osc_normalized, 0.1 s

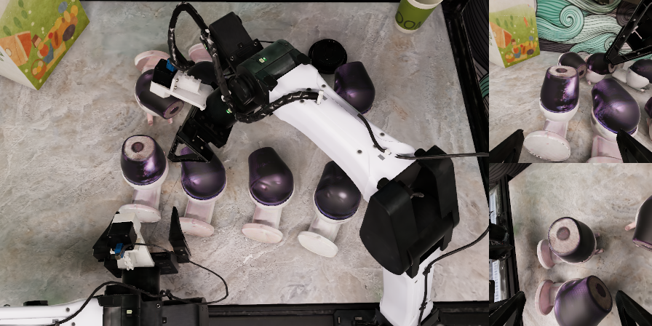R 306 58 168, -14 66 -74, 89 -25 -39, 93. L 177 121 134, 98 4 -20, 6 -99 10, 93. Camera -1 -21 828, 37 -3 -93, -1 -100 2

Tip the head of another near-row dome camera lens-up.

[0.018, -0.042, -0.020, -0.040, 0.070, -0.030, -0.90, -0.019, -0.094, -0.013, -0.065, 0.051, -0.083, -0.99]
